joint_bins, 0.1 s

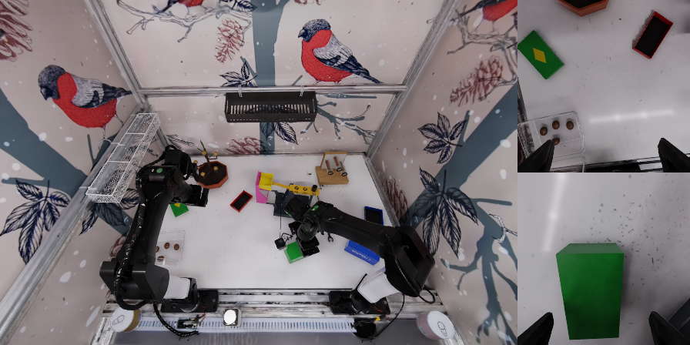R joints 44 89 60 -58 -4 -67, 190 -107 81, 0 10 -99, 94 35 3, 84. L joints -1 82 89 -82 2 5, 286 292 247, 28 -3 -96, -10 -99 0, 90. Camera -121 34 899, 64 2 -77, 1 -100 -2

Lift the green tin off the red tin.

129 131 124 132 128 129 235 128 128 128 128 128 128 255
